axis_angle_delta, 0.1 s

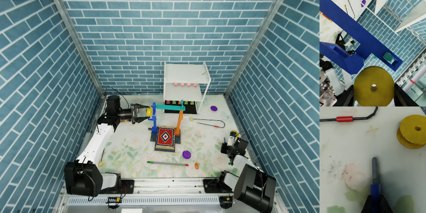R 242 -407 14, 65 -16 -75, -26 -97 -1, 13. L 312 120 310, 24 -95 -18, 66 2 75, 55. Camera -122 58 892, 63 -1 -78, -1 -100 0

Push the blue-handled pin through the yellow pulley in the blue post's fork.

right position: 0.0 0.0 2.4; rotation: 0.09 0.99 0.13 0.4; gripper: 0.0
left position: 0.0 0.0 0.0; gripper: 1.5
